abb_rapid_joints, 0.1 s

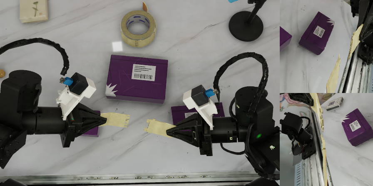R joints 24 49 26 -8 -58 9, 152 -75 183, 4 96 -28, 80 -20 -56, 2. L joints -24 54 44 -35 50 8, 175 87 210, 11 -88 -47, -84 -33 43, 2. Camera -1 5 851, 35 -1 -94, -2 -100 0
T_ROB_R: MoveAbsJ [24.5,48.9,25.6,-7.5,-58.4,8.8], vmax, fine, tool0;
T_ROB_R: g_MoveTo 1.6;
T_ROB_L: MoveAbsJ [-23.9,54.0,43.7,-34.8,49.8,8.4], vmax, fine, tool0;
T_ROB_L: g_MoveTo 1.6;

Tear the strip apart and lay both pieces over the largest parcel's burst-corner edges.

T_ROB_R: MoveAbsJ [24.4,48.8,25.0,-7.2,-58.4,8.8], vmax, fine, tool0;
T_ROB_R: g_MoveTo 0.0;
T_ROB_L: g_MoveTo 0.0;
